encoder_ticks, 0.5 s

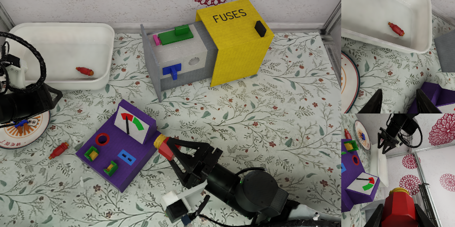R joints 54 75 17 58 0 -78, 211 -2 200, 57 82 3, 14 -13 98, 38. L joints 12 86 55 -21 24 -13, 387 313 129, 64 -29 -71, 10 -89 45, 45. Camera 15 5 708, 49 -1 -87, -1 -100 0
2668,2899,2236,2710,2053,1161,38,2185,3029,2674,1811,2317,1902,45

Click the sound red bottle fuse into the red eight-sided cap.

2668,2899,2236,2710,2053,1161,0,2327,2950,2478,1897,2569,2317,45
